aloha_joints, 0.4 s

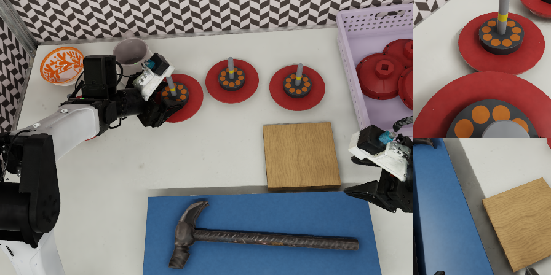R joints 0 76 58 -51 -48 -63, 275 -178 179, 22 74 -64, 95 -30 -2, 54. L joints -3 120 76 -2 39 34, 508 178 71, 51 -65 -56, -79 -61 -1, 64. Camera -3 -6 847, 46 11 -88, 6 -99 -10
[-0.049, 2.094, 1.330, -0.034, 0.675, 0.600, 0.68, 0.004, 1.330, 1.010, -0.893, -0.834, -1.100, 0.57]

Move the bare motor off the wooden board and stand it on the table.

[-0.044, 2.110, 1.301, 0.090, 0.698, 0.597, 0.24, 0.158, 1.211, 0.934, -0.969, -0.895, -1.160, 0.58]
